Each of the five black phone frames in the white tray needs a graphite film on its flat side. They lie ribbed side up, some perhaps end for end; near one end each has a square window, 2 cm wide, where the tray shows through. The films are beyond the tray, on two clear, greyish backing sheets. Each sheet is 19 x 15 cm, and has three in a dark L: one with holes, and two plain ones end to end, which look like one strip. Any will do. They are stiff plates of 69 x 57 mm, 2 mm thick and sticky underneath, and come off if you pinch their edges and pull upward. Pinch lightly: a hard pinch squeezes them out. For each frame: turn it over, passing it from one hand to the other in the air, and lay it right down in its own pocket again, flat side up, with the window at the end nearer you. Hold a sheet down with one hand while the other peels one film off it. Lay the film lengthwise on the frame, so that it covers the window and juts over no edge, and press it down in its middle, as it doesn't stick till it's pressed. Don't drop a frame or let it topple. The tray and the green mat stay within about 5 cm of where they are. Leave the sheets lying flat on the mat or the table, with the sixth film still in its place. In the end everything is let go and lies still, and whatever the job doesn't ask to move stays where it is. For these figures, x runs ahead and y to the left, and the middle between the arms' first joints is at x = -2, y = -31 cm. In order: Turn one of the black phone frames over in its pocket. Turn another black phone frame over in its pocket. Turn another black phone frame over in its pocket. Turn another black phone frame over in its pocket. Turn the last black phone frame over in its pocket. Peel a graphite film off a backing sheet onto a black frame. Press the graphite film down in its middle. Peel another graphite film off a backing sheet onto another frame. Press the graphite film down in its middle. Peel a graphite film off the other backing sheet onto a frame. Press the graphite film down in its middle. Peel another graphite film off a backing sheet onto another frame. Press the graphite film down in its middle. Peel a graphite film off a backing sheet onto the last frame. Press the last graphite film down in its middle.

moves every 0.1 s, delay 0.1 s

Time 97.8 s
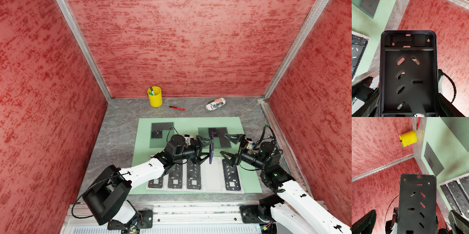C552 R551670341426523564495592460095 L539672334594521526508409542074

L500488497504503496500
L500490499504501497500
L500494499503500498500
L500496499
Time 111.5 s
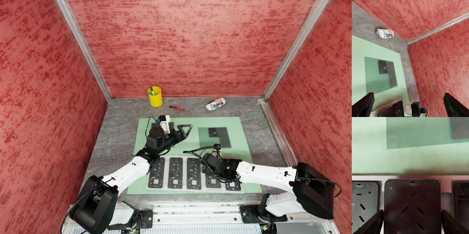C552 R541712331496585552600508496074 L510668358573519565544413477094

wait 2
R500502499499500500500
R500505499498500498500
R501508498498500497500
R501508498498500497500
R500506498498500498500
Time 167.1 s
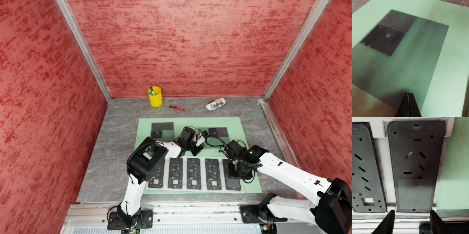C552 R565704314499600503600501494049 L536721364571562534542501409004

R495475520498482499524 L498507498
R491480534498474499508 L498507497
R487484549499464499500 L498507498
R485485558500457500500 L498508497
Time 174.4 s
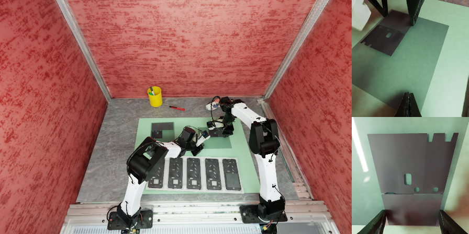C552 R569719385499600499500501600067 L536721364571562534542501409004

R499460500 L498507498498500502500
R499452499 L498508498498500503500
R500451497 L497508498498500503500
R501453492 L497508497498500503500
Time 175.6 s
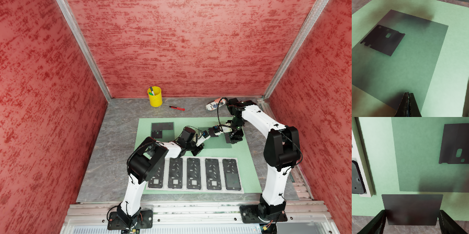C552 R573703363500600495502505600067 L536721364571562534542502409004

R485480449508502504500 L498507497498500502500
R475482447508503504500 L497507497498500502500
R461488443507503505500 L497507497498500502500
R453492441506504505500 L497507497498500503500
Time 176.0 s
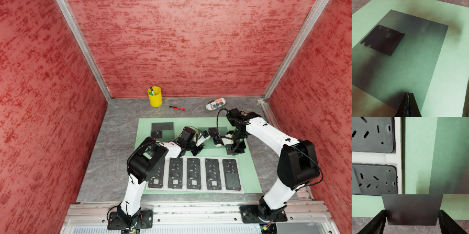C552 R568701345499600498500502600068 L536721364571562534542502409004

R449495439506506506500 L497507497498500503500
R448497439505508506500 L497507497498500503500
R453497445505509506500 L497507497498500502500
R457497452505511507500 L497507497498500502500
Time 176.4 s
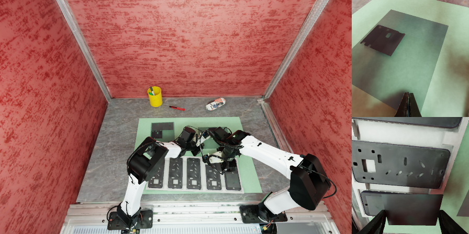C552 R552704323499600499496501600068 L536721364571562534542502409004

R470501467505511506500 L497507497498500502500
R479504479505511506500 L497507497498500503500
R489508493505509506500 L497507497498500503500
R494510501505507505500 L497508497498500503500
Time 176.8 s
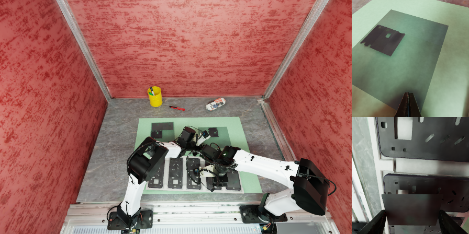C552 R542709310497600500501500600068 L536721364571562534542502409004

R495507504504505505500 L497507497498500503500
R495503505504503505500 L497507497498500502500
R495498505504502504500 L497507497498500502500
R496495503503502504500 L497507497498500503500
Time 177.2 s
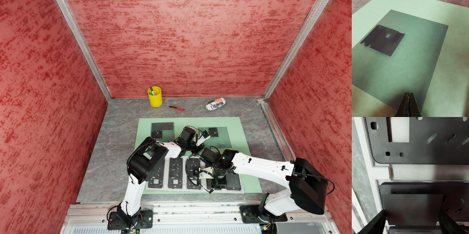C552 R542713311496600501504499600068 L536721364571562534542502409004

R497493502503502503500 L497508497498500503500
R498493502503502502500 L497508497498500503500
R499493501502501502500 L497507497498500502500
R500493501502501502500 L497507497498500502500
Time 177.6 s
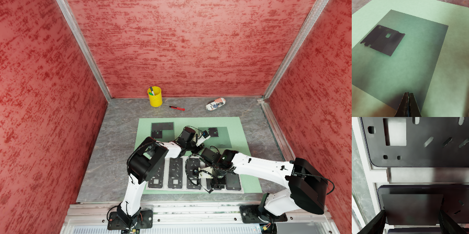C552 R541713311495600502504498600068 L536721364571562534542502409004

R500493501502501502500 L497507497498500503500
R499493501502501502500 L497507497498500503500
R500494501 L497507497498500503500
R501497501 L497507497498500502500
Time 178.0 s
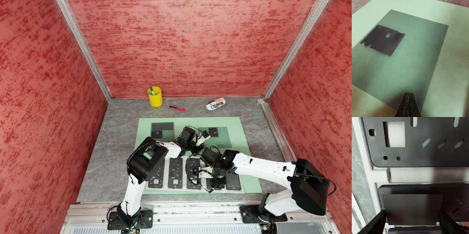C552 R541712311493600503505497600068 L536721364571562534542502409004

L497507497498500502500
L497508497498500503500
L497507497498500503500
R502501499 L497507497498500503500
R504503499499500499500 L497507497498500502500
R505505498498500498500 L497507497498500502500
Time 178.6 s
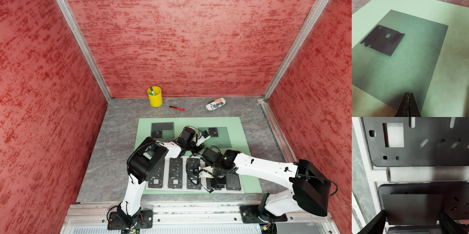C552 R541712311493600504506496600068 L536721364571562534542502409004

R505507498498500497500 L497507497498500503500
R504506498498500498500 L497507497498500503500
R505509498497500497500 L497507497498500503500
R505511498497500496500 L497507497498500503500
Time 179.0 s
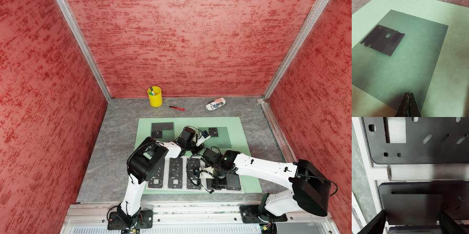C552 R542713311494600503506497600068 L536721364571562534542502409004

R504511499496500496500 L497507497498500502500
R503511499496500496500 L497507497498500502500
R503509499497499497500 L497507497498500503500
R501506499498499498500 L497507497498500503500
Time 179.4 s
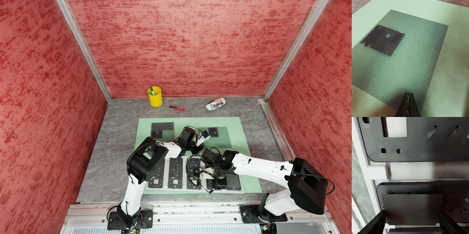C552 R543715310497600501506499600068 L536721364571562534542502409004

R501505499 L497507497498500503500
R501505499 L497507497498500503500
R501505499 L497507497498500502500
R501504499 L497507497498500502500
R500504500 L497507497498500502500
R500503500 L497507497498500503500
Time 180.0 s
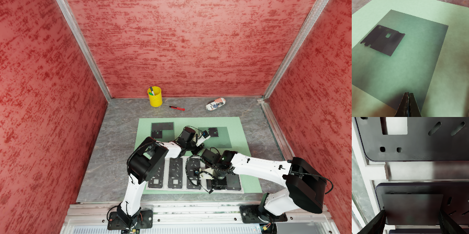C552 R544716310498600500506500600068 L536721364571562534542502409004

L497507497498500503500
L497508497498500503500
L497507497498500503500
R499499500500500500514 L497507497498500503500
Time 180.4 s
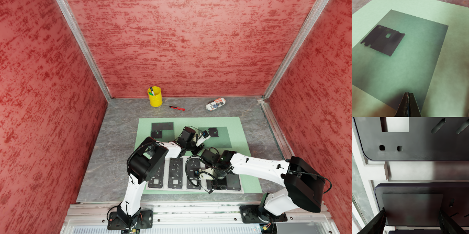C552 R544716310499600500505500600068 L536721364571562534542502409004

R499499500500500500508 L497507497498500502500
L497507497498500502500
L497507497498500502500
L497507497498500503500
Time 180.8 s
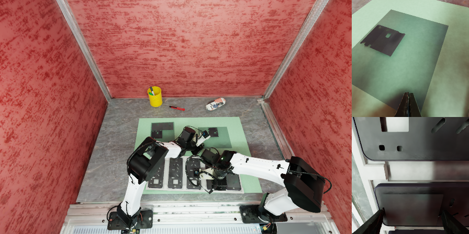C552 R544716310499600500505500600076 L536721364571562534542502409004

L497507497498500503500
L497508497498500503500
R497494501501500502500 L497508497498500503500
R495489503503500505500 L497507497498500502500
R494483504504500507500 L497507497498500502500
R493479505506500509500 L497507497498500502500
R494482504505500507500 L497507497498500503500
R496488502503500505500 L497507497498500503500
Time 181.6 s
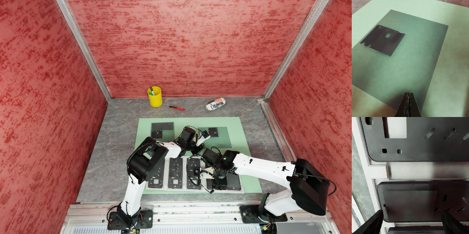C552 R543713311494600503505497600076 L536721364571562534542502409004

R498495501501500502494 L497508497498500503500
R498496501500500501494 L497507497498500503500
R499497500500501501488 L497507497498500502500
R499498500500500501488 L497507497498500502500
